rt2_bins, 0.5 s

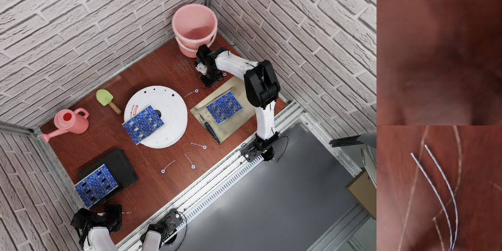R 412 -326 13, 0 0 -100, 4 -100 0, 33. L 177 422 13, 0 0 -100, 83 -56 0, 37. Camera 145 41 918, 17 -14 -98, -63 -78 0

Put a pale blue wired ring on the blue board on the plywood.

0 128 127 128 127 129 129 199 128 128 128 128 128 128 152
